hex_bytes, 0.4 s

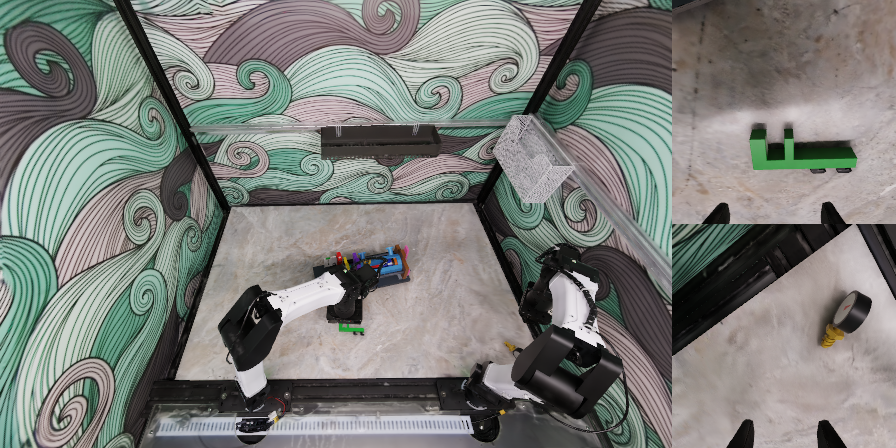R 526 765 290, 18 98 -3, -56 7 -83, 36. L 9 836 306, 1 100 0, 100 -1 -6, 52. Camera 905, -2 77 64, 100 2 0

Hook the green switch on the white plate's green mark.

97A9719937277A9AEF9E97FE80080580080080072D
